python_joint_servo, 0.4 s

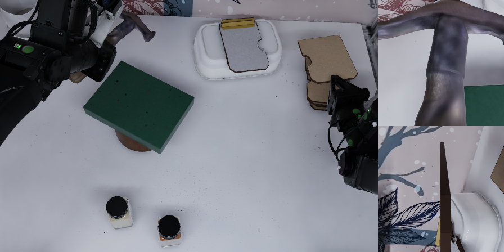R joints -12 98 38 49 -16 77, 459 -351 153, 98 9 -19, -17 -18 -97, 5. L joints -18 98 92 -39 -2 16, 456 158 246, 68 -19 -71, -47 -85 -22, 31. Camera -12 4 833, 45 -3 -89, 1 -100 4
right.servo_j([-0.211, 1.706, 0.659, 0.855, -0.276, 1.343])
right.gripper.move(0.005)
left.servo_j([-0.310, 1.711, 1.612, -0.673, -0.033, 0.284])
left.gripper.move(0.031)

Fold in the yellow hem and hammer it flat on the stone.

right.servo_j([-0.248, 1.887, 0.749, 0.836, -0.110, 1.534])
right.gripper.move(0.000)
left.gripper.move(0.001)
